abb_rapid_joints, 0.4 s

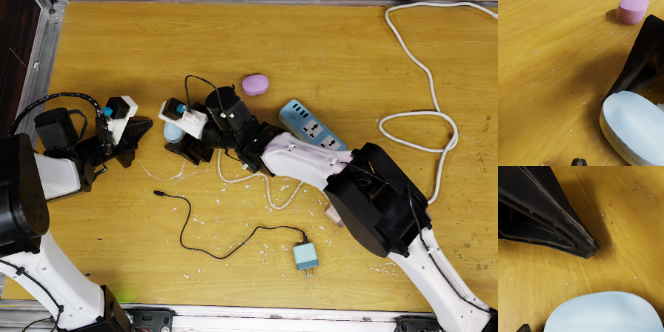R joints 47 149 105 14 -24 -13, 390 230 13, 22 85 -47, 97 -25 0, 71. L joints 18 116 40 35 56 36, 401 291 25, 65 -65 -38, -71 -71 1, 0. Camera 49 59 793, 33 2 -95, 3 -100 -1
T_ROB_R: MoveAbsJ [47.3,149.5,105.2,13.9,-24.0,-13.5], vmax, fine, tool0;
T_ROB_R: g_MoveTo 71.0;
T_ROB_L: MoveAbsJ [18.1,115.8,40.0,34.8,55.8,35.7], vmax, fine, tool0;
T_ROB_L: g_MoveTo 0.0;

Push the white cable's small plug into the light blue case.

T_ROB_R: MoveAbsJ [47.0,149.5,105.3,13.9,-24.0,-13.4], vmax, fine, tool0;
T_ROB_R: g_MoveTo 70.4;
T_ROB_L: MoveAbsJ [17.9,115.9,39.9,34.7,55.8,35.9], vmax, fine, tool0;
